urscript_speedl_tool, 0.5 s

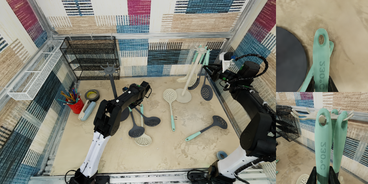R 380 467 556, -63 7 77, 78 0 63, 17. L -54 762 503, -30 91 30, 73 2 68, 18. Camera 795, -1 78 63, 100 1 0

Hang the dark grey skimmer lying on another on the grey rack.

speedl(in_tool([-0.004, -0.009, -0.072, 0.07, 0.00, 0.01]), a=5) # right
rq_move(157) # right
speedl(in_tool([0.032, -0.025, -0.094, 0.10, -0.05, 0.13]), a=5) # left
rq_move(255) # left
